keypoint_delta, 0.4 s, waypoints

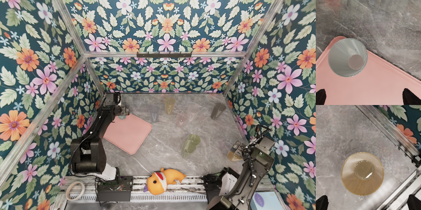R 479 728 244, 34 87 37, 74 0 -68, 93. L -254 705 532, -1 78 63, 100 0 2, 92. Camera 888, 0 78 63, 100 0 0

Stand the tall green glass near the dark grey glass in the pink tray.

R500500500 L618491407563499431577500538
